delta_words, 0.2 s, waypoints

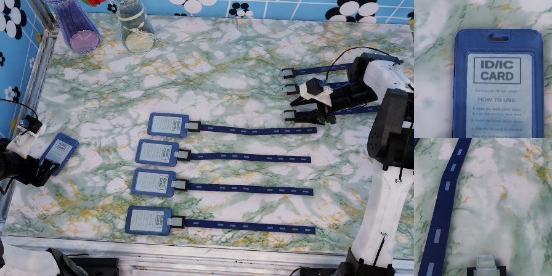R 232 822 425, -86 51 -5, -4 2 100, 45. L -433 813 290, 20 87 44, 90 1 -44, 90. Camera 852, -1 92 39, 100 1 0

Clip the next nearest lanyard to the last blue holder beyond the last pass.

R down 13 tipright 1 open 1 L right 6 down 21 near 6 tipnear 2 tipright 1 open 1
